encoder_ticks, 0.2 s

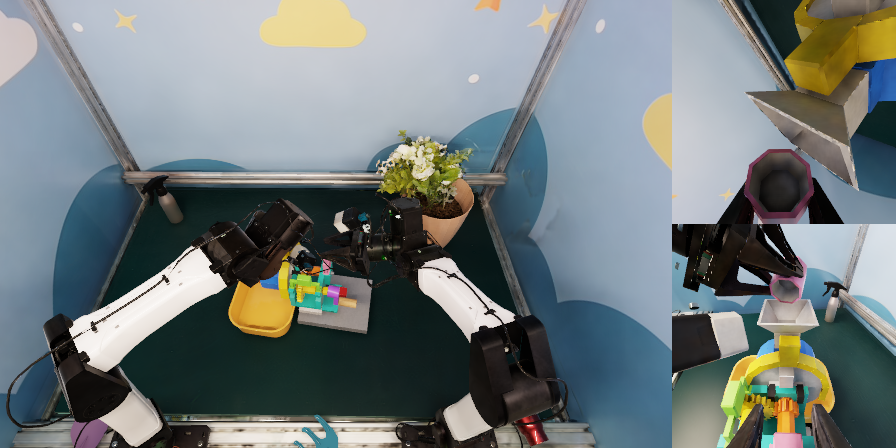R joints 17 88 62 -3 -60 -27, 339 -50 256, 16 96 -25, 99 -16 2, 37. L joints -49 96 100 -60 -48 81, 354 92 307, 81 21 -55, -57 51 -65, 38. Camera -117 -63 898, 63 0 -77, 0 -100 0
2246,3052,2759,2009,1360,1736,37,1493,3140,3190,1364,1502,2974,38

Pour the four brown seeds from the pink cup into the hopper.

2246,3052,2759,2009,1360,1736,37,1522,3139,3207,1353,1547,2943,0
